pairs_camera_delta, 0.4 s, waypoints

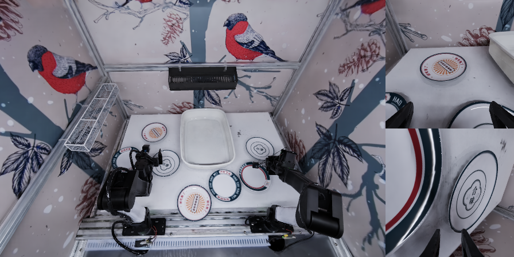R 439 195 927, 2 -3 100, 0 -100 -3, 27. L -240 131 915, -3 -63 78, 100 0 4, 93. Camera 889, -1 -64 -77

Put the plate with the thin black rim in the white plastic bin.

R: position x=-1 y=-7 z=+5 rotation rx=+0.7 ry=-1.2 rz=-1.3 grip=-1 | L: position x=+0 y=+0 z=+0
